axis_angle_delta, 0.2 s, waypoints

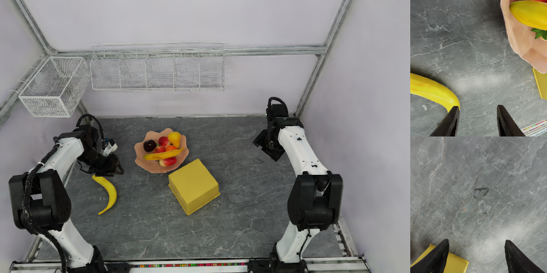R 399 -307 165, 31 0 -95, -65 -73 -21, 66. L 345 297 107, 9 -31 -95, -2 -95 31, 44. Camera -116 -58 892, 63 -1 -77, -2 -100 -1

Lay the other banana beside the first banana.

right position: 0.0 0.0 0.0; gripper: 6.6
left position: 1.4 -2.4 0.2; rotation: 0.07 -0.17 -0.98 14.3; gripper: 5.0
